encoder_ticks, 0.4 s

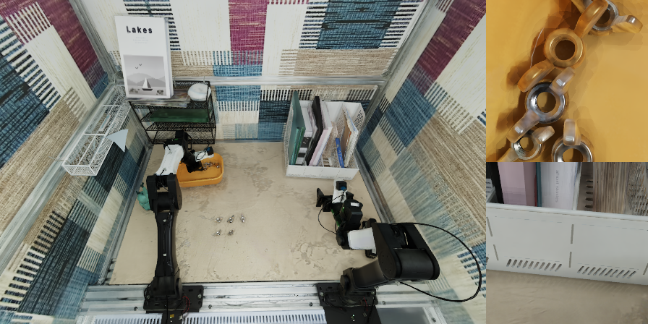R joints -2 86 13 60 -1 -3, 368 -316 98, 97 -2 -26, -1 -100 4, 89. L joints 2 148 136 -63 22 69, 557 267 28, 23 -35 -91, -92 -37 -9, 21. Camera -104 64 904, 62 -1 -79, -2 -100 0
2020,3031,2199,2726,2033,2019,89,2074,3736,3600,1329,2293,2834,21

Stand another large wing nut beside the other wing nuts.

2020,3031,2199,2726,2033,2019,89,2076,3730,3590,1336,2298,2834,0
